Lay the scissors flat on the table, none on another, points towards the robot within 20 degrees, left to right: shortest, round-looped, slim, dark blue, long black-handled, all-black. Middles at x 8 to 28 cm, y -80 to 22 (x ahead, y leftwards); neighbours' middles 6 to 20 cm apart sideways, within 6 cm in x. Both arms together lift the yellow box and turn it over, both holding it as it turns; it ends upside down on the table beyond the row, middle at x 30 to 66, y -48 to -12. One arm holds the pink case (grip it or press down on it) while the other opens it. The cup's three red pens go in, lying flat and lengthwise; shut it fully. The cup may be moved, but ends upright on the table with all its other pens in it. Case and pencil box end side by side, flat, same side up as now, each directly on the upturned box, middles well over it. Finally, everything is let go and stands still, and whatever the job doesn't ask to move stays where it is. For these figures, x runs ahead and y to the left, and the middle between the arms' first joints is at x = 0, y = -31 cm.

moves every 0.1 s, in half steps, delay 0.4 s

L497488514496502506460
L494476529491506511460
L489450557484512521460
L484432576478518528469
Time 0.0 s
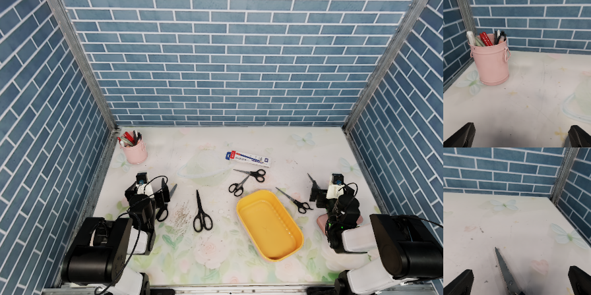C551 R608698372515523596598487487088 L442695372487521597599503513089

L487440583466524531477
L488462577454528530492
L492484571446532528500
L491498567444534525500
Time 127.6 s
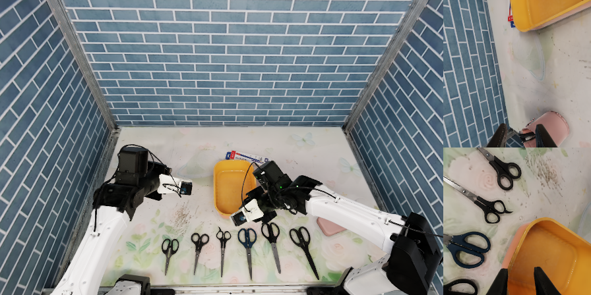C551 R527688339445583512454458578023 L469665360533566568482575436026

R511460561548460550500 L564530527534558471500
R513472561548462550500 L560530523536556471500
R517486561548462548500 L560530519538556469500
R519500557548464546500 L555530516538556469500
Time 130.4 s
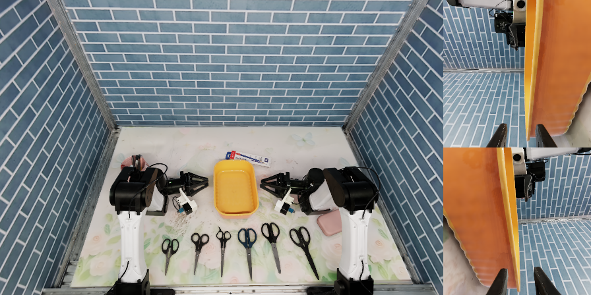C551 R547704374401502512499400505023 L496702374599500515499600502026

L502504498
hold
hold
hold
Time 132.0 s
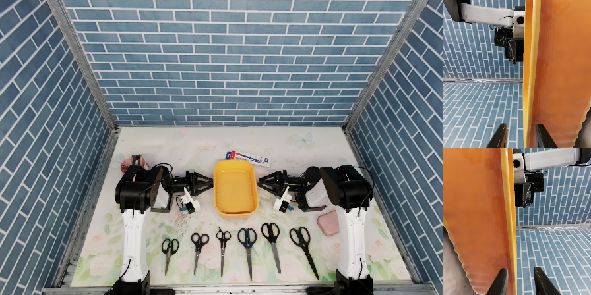C551 R545704376400500505500400502023 L501703374600501504499600502026

R491502493 L500494500
R492502495498498500492 L500494500502500500492
R492502495498498500492 L500496502502500500492
R492502495498498500487 L500496502502500500485
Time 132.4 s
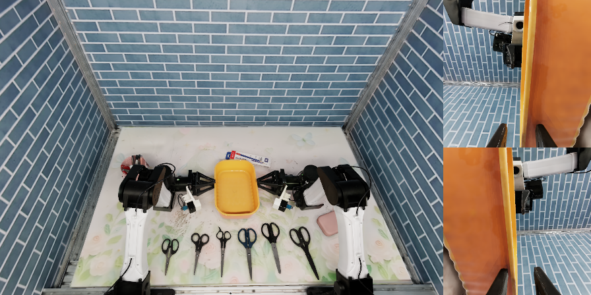C551 R543704376400500501500400502023 L503705374600500502500600499026

R492500495498498500489 L500496502504500500487
R492500495498498500492 L500496502502500500490
R494500496 L502496502502500500494
R494498496 L502496502
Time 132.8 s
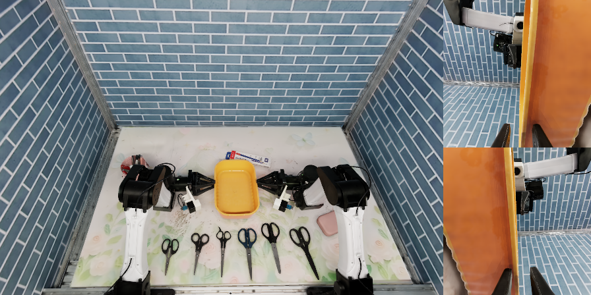C551 R543705375400500500500400503012 L503705374600500501500600498018

R494498496 L502498502
R494498496 L502498502
R496498496 L502498502
R496498496 L504498500
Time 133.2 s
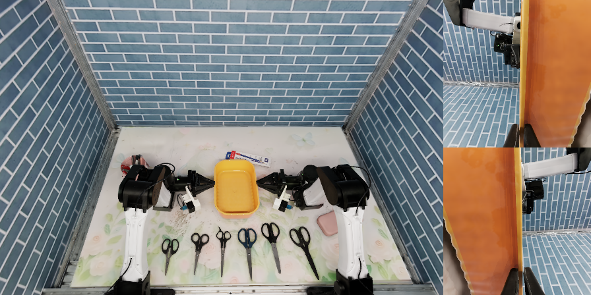C551 R543705375400500500500400504003 L502704374600500501500600499004

R496498496 L504498500
R496498496 L504498500
R496498496 L504498500
R496498496 L504498500
R496498496 L504498500
R496498496 L504498500
R498484496 L504482500
R498468496 L504468500
R498448496484498501497 L502446500484500499498
R496426496470498500497 L500426498470500500498
R496420496458498499497 L500420498458500499498
R496426494450498500497 L500428496450500500498
R496444494442498501497 L500444496442500499498
R493454493438498499497 L500456494438500499498
R493456493438498499497 L498458494438500499498
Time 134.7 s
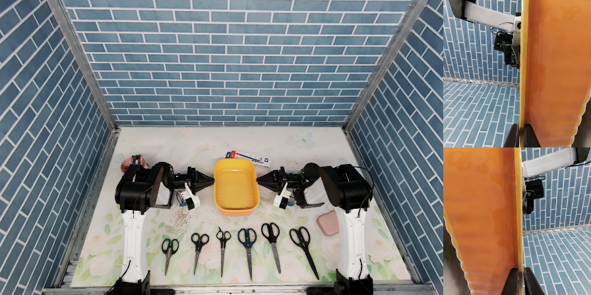C551 R543700376400500500500401512003 L502699374600501501499600491004

R493450493440498499497 L498452494440500499498
R495452492440498501497 L500454494440500501498
R495456492440498501497 L500458494440500501498
R495460492440498501497 L500464494440500501498
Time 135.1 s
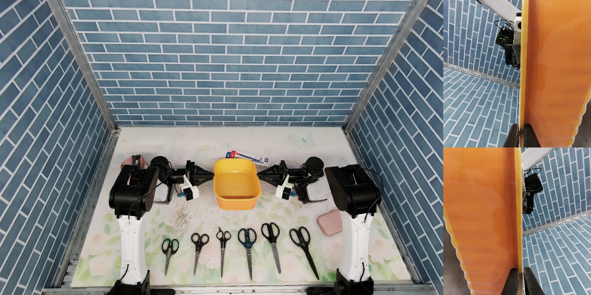C551 R543693376400500500500407537003 L502691375600500501500594466004

R495462492442498501497 L500466494442500499498
R494466494442498499497 L498470494442500499498
R494468494444498500497 L498472496444500498498
R494470494446498500497 L498474496446500498498
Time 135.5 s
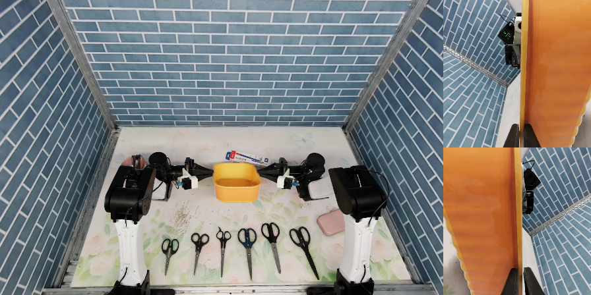C551 R542688376400500500500422562003 L501686376600501501500580440004

R496472494446500500497 L500476496446500498498
R496474494448500500497 L500478496448500498498
R496478494448500500497 L500482496448500498498
R496486496446500500497 L500490496448500500498
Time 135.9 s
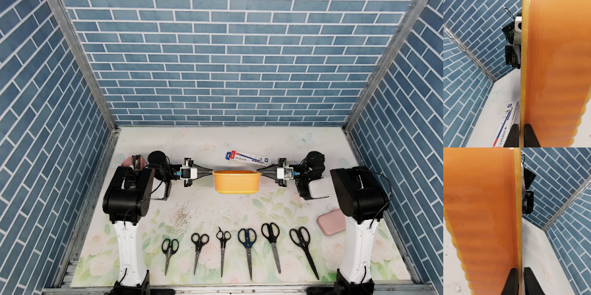C551 R541687376400500500500447585003 L500685376600501501500555416004

R496494496446500500497 L500496496446500500498
R496492496444500500497 L500496496444500500498
R496490496444500500497 L500494496444500498498
R494490496442500501497 L498494496442498499498
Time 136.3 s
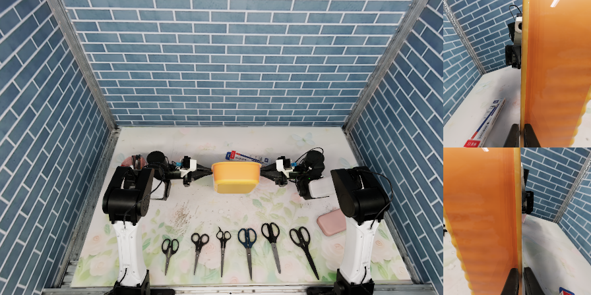C551 R541686376400501500500469595003 L500685376600501500500533406004

R494492496442500501497 L498494496444498498498
R496496498444500500497 L500498496444498498498
R496500498444500500497 L500502498446498498498
R496506498446500500497 L500510498446498498498
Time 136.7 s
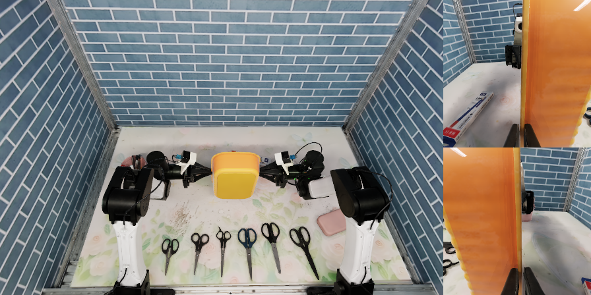C551 R541686376400501500500497600003 L500685376600501500500506400004

R496512498444500500497 L500516498446498498498
R496518498444500500497 L500522498444498500498
R496520498446500500497 L500524498446498500498
R494524498446502500497 L500528498446498500498
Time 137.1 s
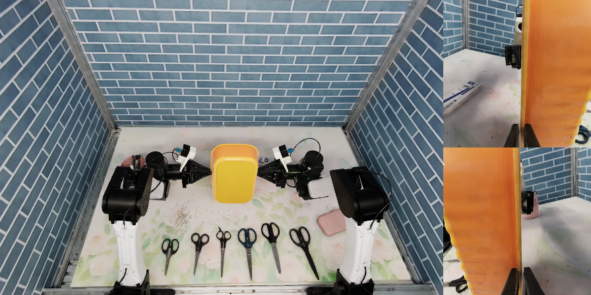C551 R540687376400501500500526597003 L499685377600501500500477403004

R494530498444502500497 L498534498444498498498
R494536498442502501497 L498540496442498499498
R496538498442502501497 L500542496444498498498
R496534500448502500497 L500536498448498498498
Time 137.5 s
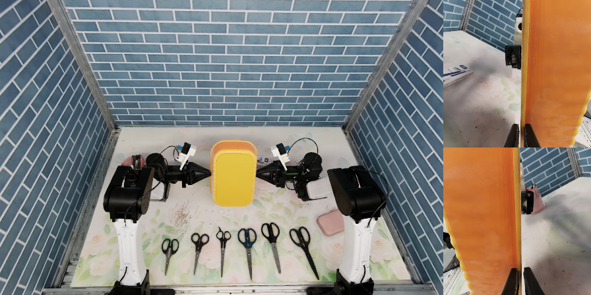C551 R540689376400500500500551586003 L499688377600501500500452412004

R496530500454502502497 L500532498454498500498
R496524500464502501497 L500526498464498499498
R496518502472502502497 L500520498472498498498
R496514502478502502497 L500516500480498500498
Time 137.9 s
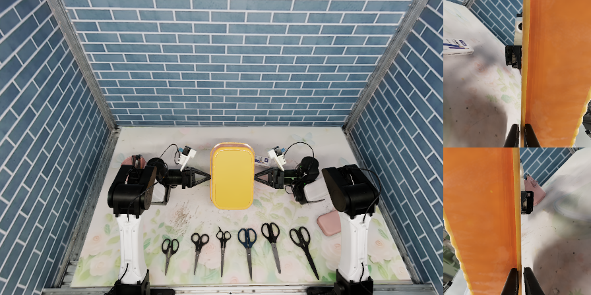C551 R539696375400501499500575567003 L498695377600501500501427431004

R496512504482502501497 L502514500482498499498
R496510504484502501497 L500512502486498499498
R496512506484502501497 L500514502486498499498
R496508506490502501497 L502510502492498499498
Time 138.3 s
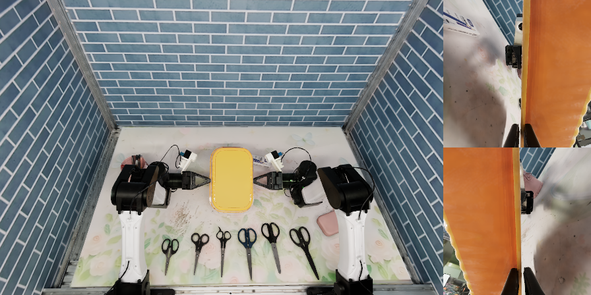C551 R539701375400501499500588548003 L498701376600501500501414449004

R496502506482502501497 L502504504482498497498
R498496506472502502497 L502498504472498498498
R498496506460502501497 L502498504462498499498
R498496506456502502497 L502498504456498498498
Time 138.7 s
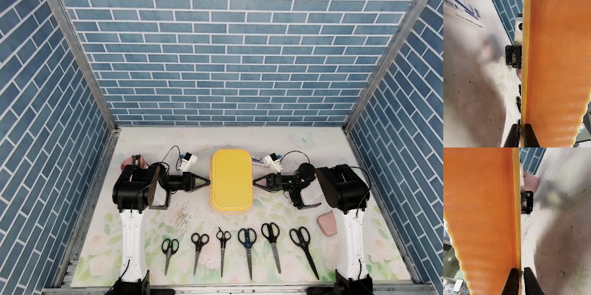C551 R539704374400501499501593538003 L498704376600501500501408460004

R499494508452502500497 L502496504454498498498
R499494508452502500497 L502496504452498498498
R499494508466502501497 L502496504466498499498
R499494508482502501497 L502494504482498497498
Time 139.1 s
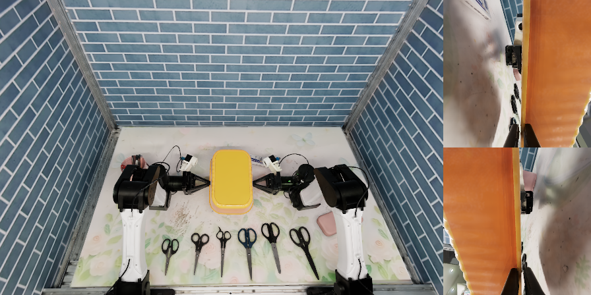C551 R539704374400501499501598521003 L498705376600501500501403476004

R499492508494502500497 L502494504496498498498
R499492508 L502494504
R499492508506502502497 L502494504506498498498
R499492508506502502497 L502494504506498498498
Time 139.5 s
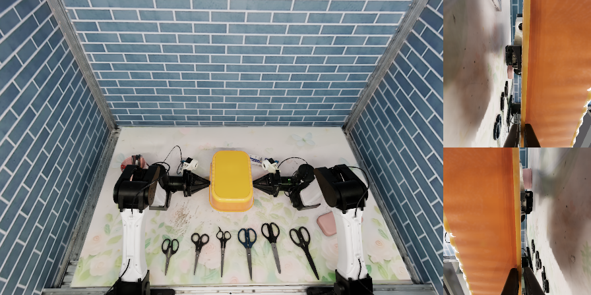C551 R539705374400501499501600497003 L498705375600501499501400500004

R499492508508502501497 L502494504508498497498
R499492508508502501497 L502494504510498497498
R499492508510502501497 L502494504510498497498
R499492508510502499509 L502494504510498501509
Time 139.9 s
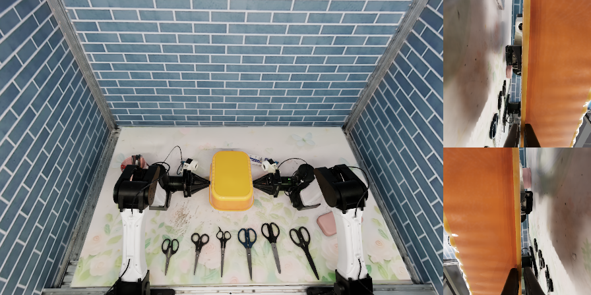C551 R539705374400501499501600493003 L498705375600501499501400504004

R499494508510502495500 L502494504510498505500
R498498506509502491500 L502498504509498509500
R498492506509502487500 L502496502509498513500
R500492504511500481500 L502500498510498519500
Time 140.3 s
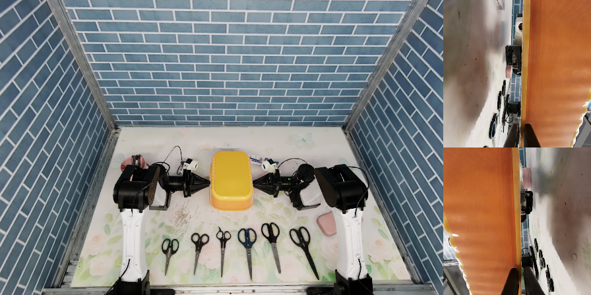C551 R539705374400501499501600492003 L498705375600501499501400505004

R500500500510500477500 L502512496508500525500
R500512498508498471500 L503526492507500532500
R499520490506496469500 L503530484505502538500
R501526486503494468500 L504532476503504540500
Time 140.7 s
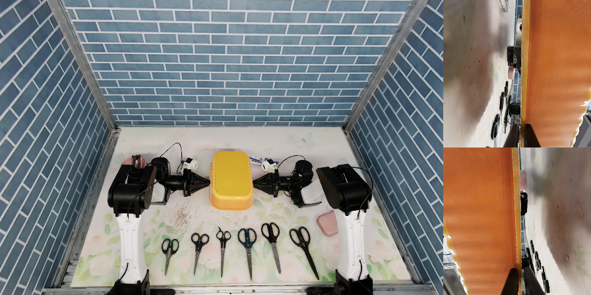C551 R539706375400506500506600492004 L498705377600504500504400504004

R501524482505494467500 L506530469503506538500
R503518484507494467500 L508530471503506536500
R503512490509494467500 L508528477505508536500
R502502496512494471500 L509520483507508532500
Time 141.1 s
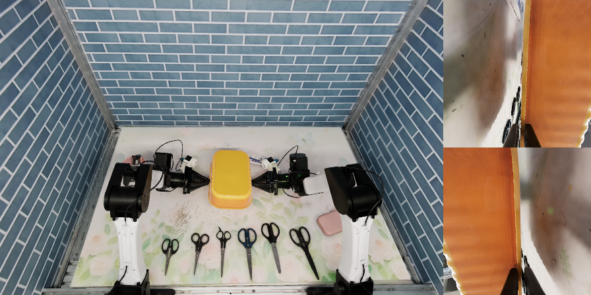C551 R538710377402520502520598493004 L497709380598518503518402503004

R502496502514494475500 L507514487506508530500
R500492502512494479500 L507512487506506526500
R502492502511494483500 L509508487504506522500
R502486502511496489500 L511498487503506514500
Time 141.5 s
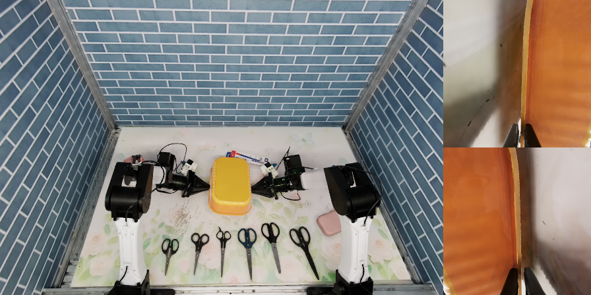C551 R539718375408539500539592490004 L496716377593537502536407505005

R502480502510496497500 L511488487500506506500
R502480502510496499514 L511482487500506500514
R502480502508496501508 L511478487500506498507
R502482500506496502500 L513480487500506498500
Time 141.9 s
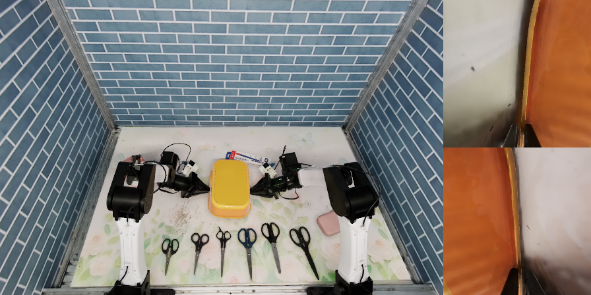C551 R539721375414550499550586492003 L496721377587550502550413502005

R498488496504496502500 L515486483500506496500
R500486498504498504500 L513486485500506496500
R500486498 L513486485500506496500
R500486498 L511486487500506496500
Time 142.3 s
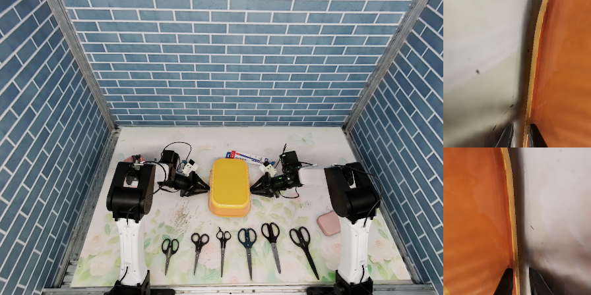C551 R539720375415552500552585494012 L495721378585553502553415502013

R508484499 L503484488500502494500
R516482499502502504500 L495480490500500494500
R522478500502504504500 L487478491502498494500
R530476502502506504500 L479478494502496494500
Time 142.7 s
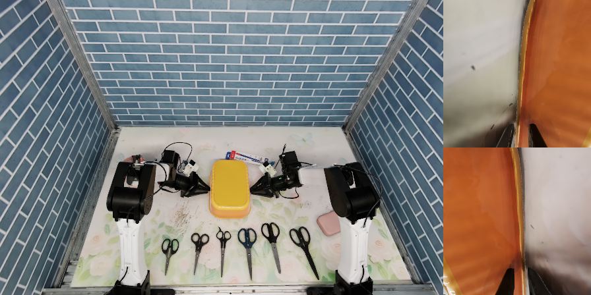C551 R539720375415552499552585495011 L496721377585553501553415502013

R532460503502508504500 L474464496502494494500
R537446505502510504500 L470454500500490496500
R537436505500512504500 L466444503500488496500
R539434507500514504500 L464440503498488496500
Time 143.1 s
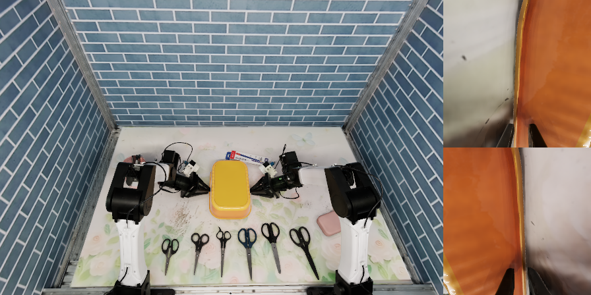C551 R539720374415552499552585496011 L496720376585553501553415501013

R533454505498512502500 L466462503496488498500
R528476502494510502500 L468482503492490499500
R524494502492508501500 L474496504492490499500
R524498502492508501500 L474498506494490498500
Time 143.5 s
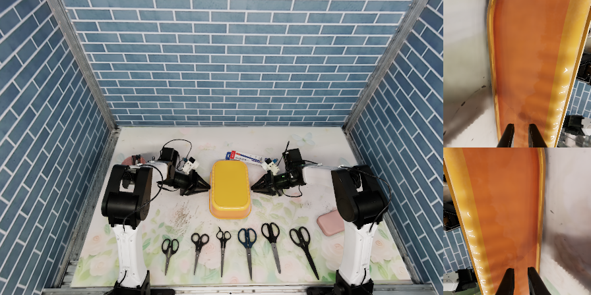C551 R541713374415552501552585497011 L496712375586552502552414499013

R524496504494508502500 L475498510496490498500
R523496508496508502500 L475498510498492498500
R519496507498506502500 L479498508498492498500
R510494501 L486498503
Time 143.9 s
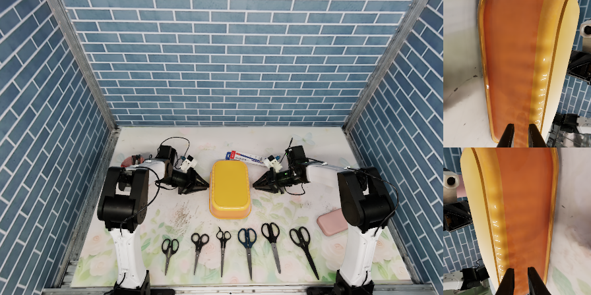C551 R541709374414552503552586497011 L495709374586552502552414501013

R502494498 L496498498
R500494498
R498494500
R500496500
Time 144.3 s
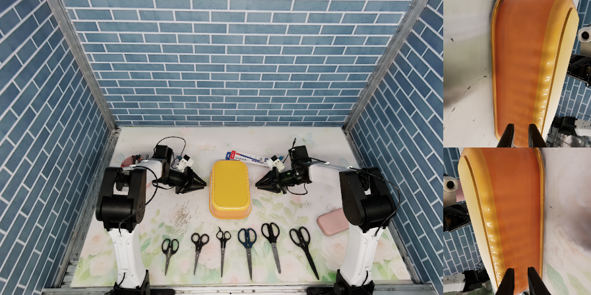C551 R544709375415552504552585494011 L492709376586551505551414504013

hold
hold
hold
hold
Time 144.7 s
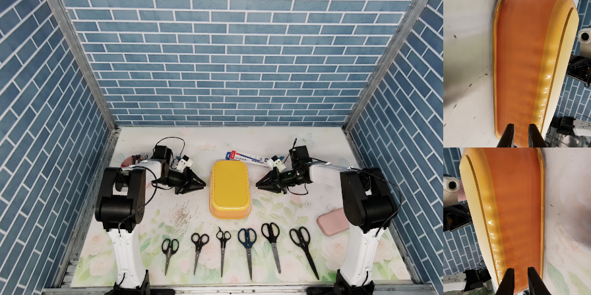C551 R544709374414551504551586493011 L492709375586551505551414505013

hold
R510490505496504494540
R521480510489508489540
R541464517482514477540
R558452527479520468538
R574454520475524462529
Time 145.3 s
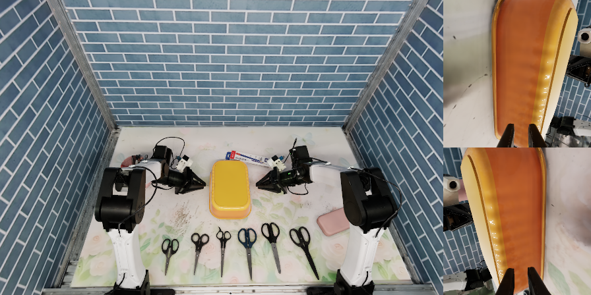C551 R544708374414551504551586493020 L492709375586551505551414504013

R585466507469526458510
R592484491464526455500
R595494482462528455500
R596500472462530455500
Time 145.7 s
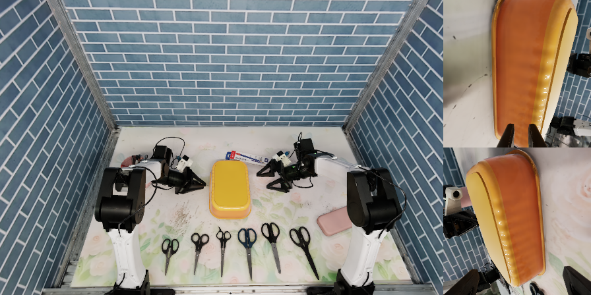C551 R551700379419559507557580483088 L492709375586551505551414504013

R598498466466532455500
R597498462468532454500
R595498462472532454500
R595500460474534454500
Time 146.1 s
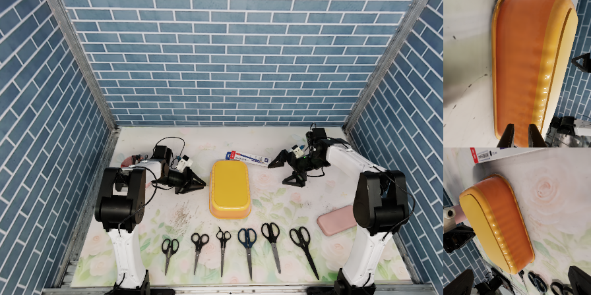C551 R563696379430571508566568467088 L492709375586551505551414504012

R595504456476536454500
R594506450478538454500
R594514442476538454500
R593520436476540454500
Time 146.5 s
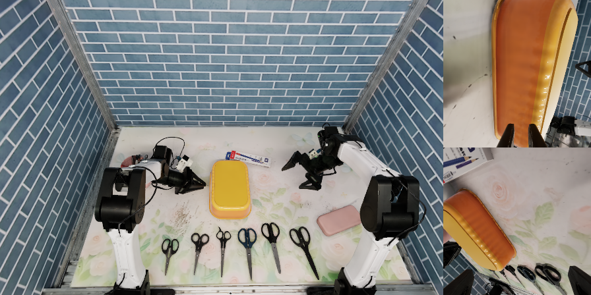C551 R576695374446584507570550448088 L492709375586551505551414504012

R593524436478540454500
R591526435480542453500
R591524437484542453500
R589524439486542453500
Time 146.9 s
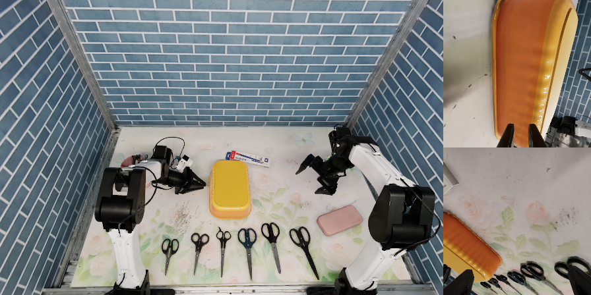C551 R589694367465593509566531431088 L492709375586551505551414504012

R586524445490540455500
R569520464493532462500
R562518471495528466500
R556518475497524468500
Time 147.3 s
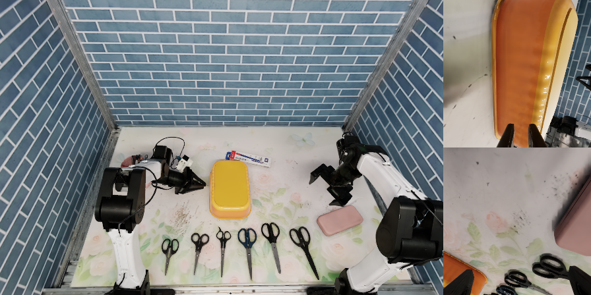C551 R599696358481598507557517420088 L492709375586551505551414504012

R554518472498524470500
R550514476498522472500
R543508487498516476500
R539508489498514476500
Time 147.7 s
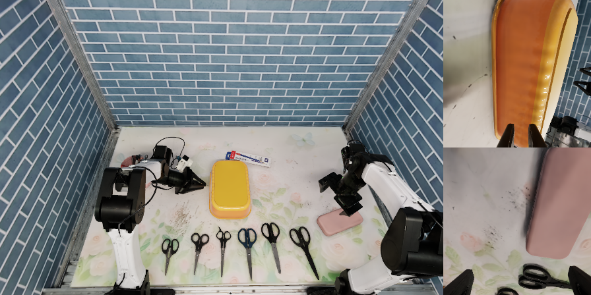C551 R606698351495600506546507412088 L492709375586551505551414504012

R535510489498512478500
R535510485498512478500
R535510485498512480500
R535508487498514480500
